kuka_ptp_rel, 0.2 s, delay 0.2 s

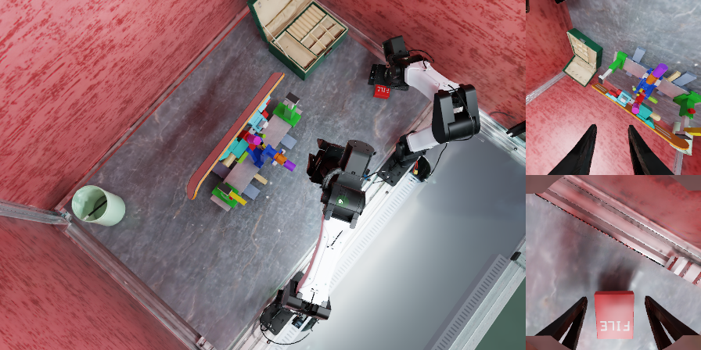R joints -34 83 42 -34 6 25, 211 -476 30, 13 -25 -96, -87 -49 1, 75. L joints -68 96 113 -69 -27 98, 216 -44 332, 63 -35 -69, -18 80 -57, 39. Camera 149 255 1323, 13 -16 -98, -77 -64 0

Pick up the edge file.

R: PTP_REL {A1 -0.01, A2 0.04, A3 0.06, A4 -0.01, A5 0.00, A6 -0.01}
R: GRIP(75.9)
L: GRIP(39.8)
